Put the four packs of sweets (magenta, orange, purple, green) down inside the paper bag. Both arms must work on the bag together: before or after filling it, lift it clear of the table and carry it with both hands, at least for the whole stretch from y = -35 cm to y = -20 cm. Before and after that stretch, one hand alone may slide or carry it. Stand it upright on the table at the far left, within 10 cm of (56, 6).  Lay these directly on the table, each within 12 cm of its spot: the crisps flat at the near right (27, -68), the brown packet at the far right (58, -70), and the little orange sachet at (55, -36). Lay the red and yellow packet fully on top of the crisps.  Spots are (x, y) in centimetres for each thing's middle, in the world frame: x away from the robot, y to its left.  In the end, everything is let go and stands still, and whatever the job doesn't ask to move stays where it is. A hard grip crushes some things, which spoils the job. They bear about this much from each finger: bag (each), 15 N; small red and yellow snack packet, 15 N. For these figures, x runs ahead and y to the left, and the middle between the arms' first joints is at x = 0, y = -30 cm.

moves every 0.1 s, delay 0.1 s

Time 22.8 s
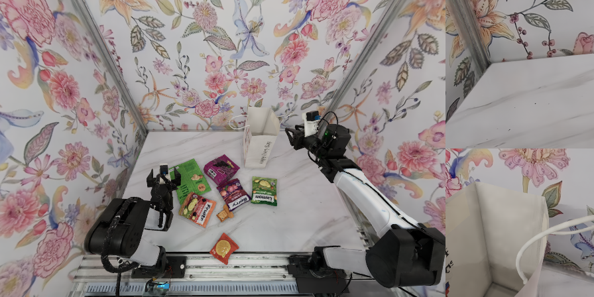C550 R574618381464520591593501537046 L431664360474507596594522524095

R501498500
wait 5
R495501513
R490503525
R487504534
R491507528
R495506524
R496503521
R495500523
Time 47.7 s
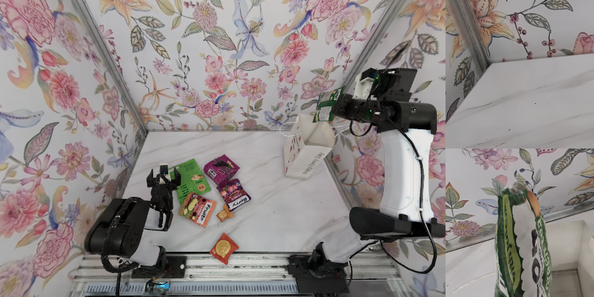C550 R603587376503553585596523482003 L431664360474507596594522524095

R499541508485497502500
R499550507481497502500
R499554505480496503500
R500553503480496503500
R500552502481497503500
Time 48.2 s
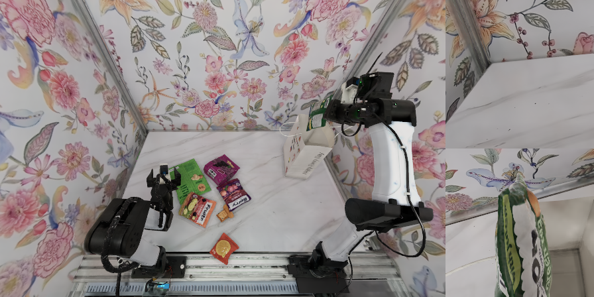C550 R602601382499565576596522483003 L431664360474507596594522524095

R500553501480497503500
R499553501480497503500
R499556500480497504500
R500555499481497504500
R500551498483498504500
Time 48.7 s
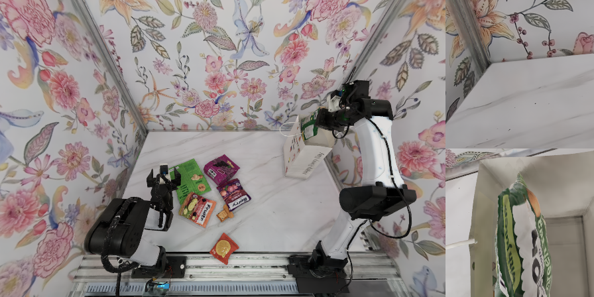C550 R602617385495577563596521483003 L431664360474507596594522524095

R499552498483498504500
R498555498482498505500
R499554498483498505500
R499555497484499505500
R499552496485499505500
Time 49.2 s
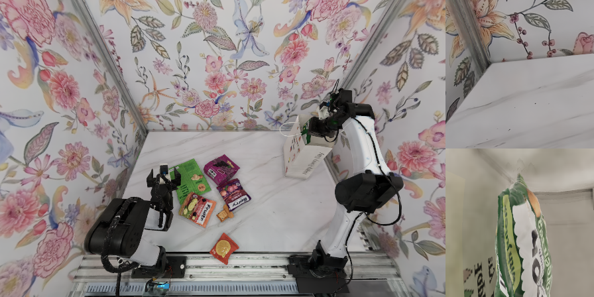C550 R602635389490587549596521482003 L431664360474507596594522524095

R499546497488500505500
R500540498490500504500
R500535496491500504500
R500529495492500504500
R500526494493501504500
